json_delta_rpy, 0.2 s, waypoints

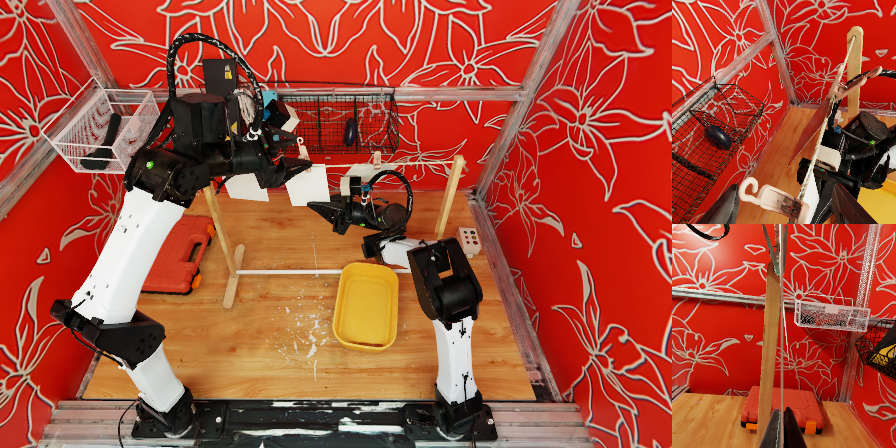R 399 7 313, 2 96 28, 99 -6 12, 1. L 373 21 483, 50 -82 -29, -86 -42 -29, 60. Camera -124 -54 871, 64 1 -77, 1 -100 -1

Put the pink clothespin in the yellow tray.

{"right": {"position": {"x": -1.7, "y": 1.4, "z": 0.9}, "rotation": {"roll": -0.2, "pitch": -0.3, "yaw": 0.6}, "grip": 0.00}, "left": {"position": {"x": -0.6, "y": -1.4, "z": -2.8}, "rotation": {"roll": 0.0, "pitch": 0.6, "yaw": 0.1}}}
